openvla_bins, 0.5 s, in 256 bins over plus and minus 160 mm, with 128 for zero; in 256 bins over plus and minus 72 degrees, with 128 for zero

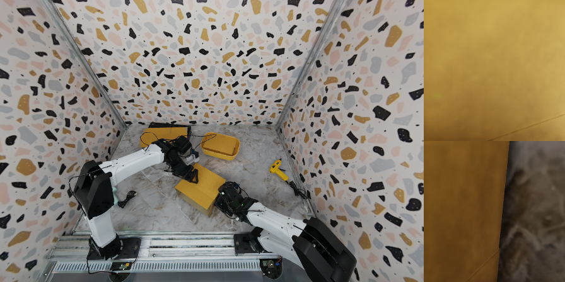R 31 316 747, -43 29 86, 74 65 15, 0. L -107 189 729, 38 70 61, 78 12 -62, 82. Camera 791, 2 -64 -77

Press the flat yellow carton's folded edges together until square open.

153 112 88 128 127 128 0 116 112 112 139 132 136 215
